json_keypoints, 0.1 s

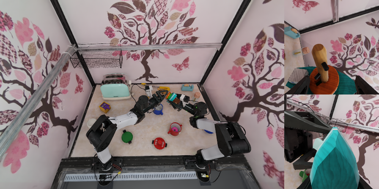R 344 -138 267, 53 83 18, 77 -56 30, 58. L 353 -85 292, 56 -82 8, -28 -10 95, 73. Camera -139 68 879, 65 0 -76, -2 -100 -1
{"right": {"points": [279.6, -237.4, 244.5, 313.5, -116.3, 254.6, 373.6, -160.2, 278.4]}, "left": {"points": [285.6, 14.1, 281.8, 340.0, -89.2, 336.0, 366.1, -80.1, 247.3]}}

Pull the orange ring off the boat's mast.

{"right": {"points": [280.2, -236.4, 244.0, 330.3, -126.8, 259.3, 358.8, -147.7, 270.6]}, "left": {"points": [291.6, -1.0, 269.3, 347.7, -105.4, 319.8, 372.2, -93.6, 230.3]}}
